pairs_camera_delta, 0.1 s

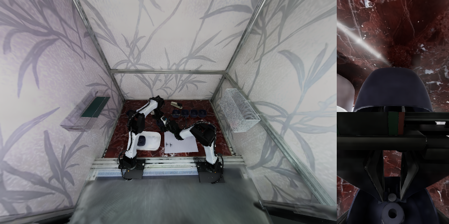R -65 107 914, -70 -32 64, 68 -56 47, 84. L -87 86 920, 8 71 70, 69 -55 48, 22. Camera 867, 2 -63 -78

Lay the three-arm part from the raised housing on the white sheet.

R: position x=+0 y=+0 z=+0 grip=-7 | L: position x=+1 y=+3 z=+4 rotation rx=+0.6 ry=+0.3 rz=-0.4 grip=-1
